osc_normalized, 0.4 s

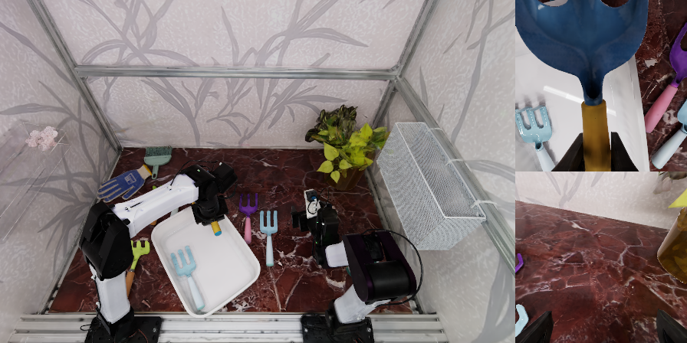R 377 -252 82, 92 16 -36, 21 -97 11, 94. L 299 71 117, 11 2 -99, 37 -93 3, 22. Camera -135 -66 884, 64 -1 -77, 0 -100 1

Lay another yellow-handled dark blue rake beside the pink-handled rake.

[0.000, 0.000, 0.000, 0.000, 0.000, 0.000, -1.00, 0.594, -0.158, -0.080, -0.045, -0.058, -0.377, 1.00]
